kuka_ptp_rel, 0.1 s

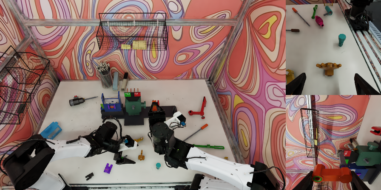R joints 58 61 39 14 52 91, 285 -110 286, 99 8 -9, -8 -9 -99, 60. L joints -43 89 34 9 45 37, 167 -13 74, -12 -85 -51, -99 14 0, 82. Camera -129 -56 880, 64 0 -77, -1 -100 0

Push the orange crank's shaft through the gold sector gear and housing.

R: GRIP(47.7)
L: PTP_REL {A1 -0.45, A2 0.79, A3 0.34, A4 0.29, A5 -0.23, A6 0.06}
L: GRIP(84.0)
